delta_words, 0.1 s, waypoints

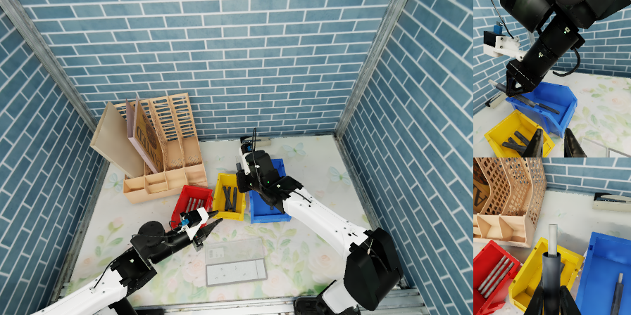R 5 679 458, -41 63 66, 90 17 39, 14. L -69 631 279, 83 10 55, 53 16 -83, 18. Camera 888, -2 79 62, 100 2 0

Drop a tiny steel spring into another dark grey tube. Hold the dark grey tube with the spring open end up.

R right 59 down 27 near 6 tipnear 18 cw 10 tipright 11 close 14 L right 8 down 37 near 13 tipnear 4 cw 5 tipleft 12 open 1
